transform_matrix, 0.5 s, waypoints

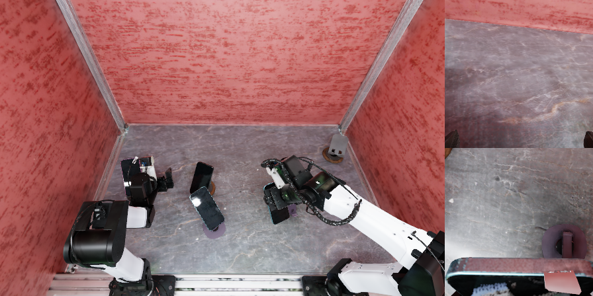R 254 -129 163, 39 21 -90, 40 -91 -4, 72. L 389 311 105, 94 -1 -35, 3 -99 10, 95. Camera -120 54 881, 63 0 -78, 0 -100 0
right matrix: 0.829 0.404 0.386 0.254 0.350 -0.914 0.206 -0.129 0.436 -0.036 -0.899 0.163; gripper: 0.072
left matrix: 0.352 0.028 0.936 0.389 0.101 -0.995 -0.009 0.311 0.931 0.098 -0.353 0.105; gripper: 0.095

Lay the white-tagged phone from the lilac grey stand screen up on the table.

right matrix: 0.898 0.440 -0.011 0.218 0.439 -0.898 -0.029 -0.098 -0.023 0.021 -1.000 0.118; gripper: 0.045
left matrix: 0.351 0.028 0.936 0.389 0.101 -0.995 -0.009 0.311 0.931 0.098 -0.352 0.105
